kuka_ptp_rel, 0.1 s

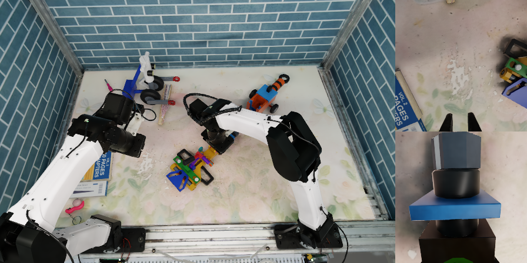R joints 43 124 94 -60 10 91, 317 -47 25, 11 -13 -98, -75 -67 1, 48. L joints -17 70 62 -62 1 1, 251 223 162, 32 -11 -94, -32 -95 1, 16. Camera -100 31 833, 51 0 -86, -2 -100 -1

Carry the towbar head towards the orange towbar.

R: PTP_REL {A1 -1.68, A2 0.16, A3 3.37, A4 -2.64, A5 0.50, A6 -2.07}
R: GRIP(34.1)
L: GRIP(16.4)
